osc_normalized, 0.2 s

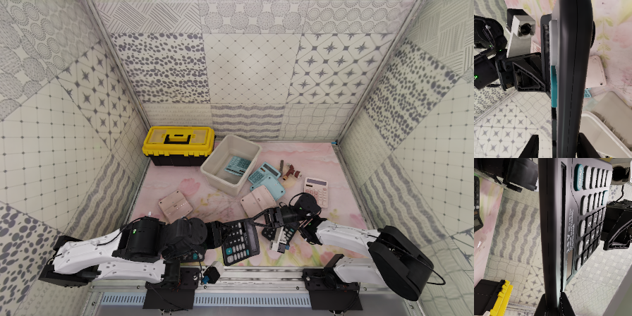R 138 0 230, -20 98 4, -33 -11 94, 10. L 85 95 291, 41 -67 -62, 12 71 -69, 33. Camera -116 55 883, 64 1 -77, 1 -100 0

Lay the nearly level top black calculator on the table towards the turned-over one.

[0.000, 0.000, 0.000, 0.000, 0.000, 0.000, 1.00, 0.002, 0.001, -0.002, 0.000, 0.000, 0.000, 0.28]
